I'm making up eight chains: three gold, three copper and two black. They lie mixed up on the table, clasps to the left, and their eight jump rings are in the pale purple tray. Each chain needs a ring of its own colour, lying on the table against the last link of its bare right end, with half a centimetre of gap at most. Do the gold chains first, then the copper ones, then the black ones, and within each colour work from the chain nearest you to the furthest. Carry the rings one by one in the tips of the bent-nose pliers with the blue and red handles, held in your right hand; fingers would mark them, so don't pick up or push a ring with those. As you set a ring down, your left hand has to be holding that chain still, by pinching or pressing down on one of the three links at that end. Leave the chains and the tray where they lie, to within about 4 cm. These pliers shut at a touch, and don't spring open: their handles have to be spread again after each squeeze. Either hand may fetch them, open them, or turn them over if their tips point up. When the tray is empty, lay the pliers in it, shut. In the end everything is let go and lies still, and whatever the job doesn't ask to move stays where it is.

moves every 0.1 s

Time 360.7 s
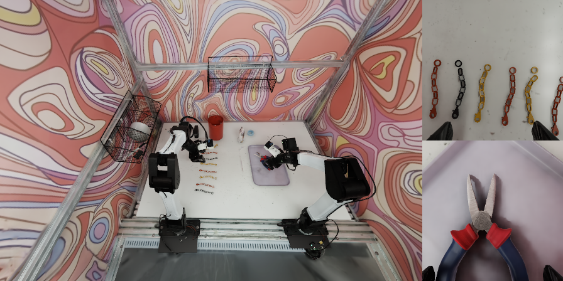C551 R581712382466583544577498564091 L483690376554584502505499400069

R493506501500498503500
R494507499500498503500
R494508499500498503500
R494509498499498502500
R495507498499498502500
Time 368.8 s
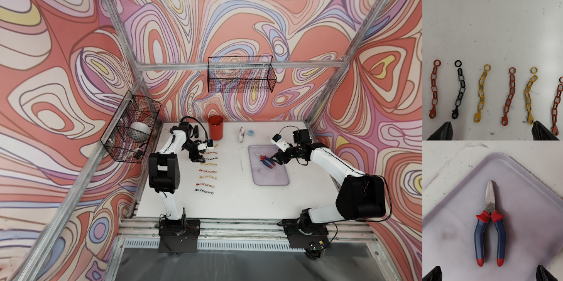C551 R584690376463582543575500566079 L483690376554584502505499400069

hold
hold
hold
hold
hold
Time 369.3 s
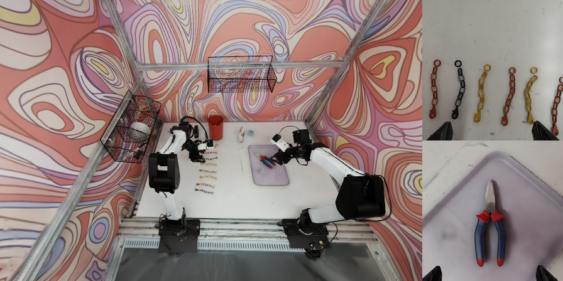C551 R584690376463583543575500566079 L483690376554584502505499400069

done
